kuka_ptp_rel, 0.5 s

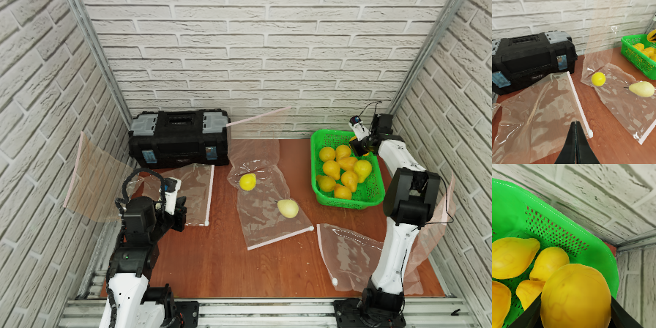R joints -11 129 110 -28 -5 -35, 595 -410 126, 68 -6 -73, 30 -89 34, 56. L joints 1 36 34 -23 19 9, 266 252 228, 86 -31 -41, -34 -94 -1, 0. Camera -127 67 883, 63 -1 -78, -1 -100 0

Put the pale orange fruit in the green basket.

R: PTP_REL {A1 -0.12, A2 0.03, A3 -0.20, A4 0.17, A5 -0.06, A6 -0.05}
R: GRIP(51.1)
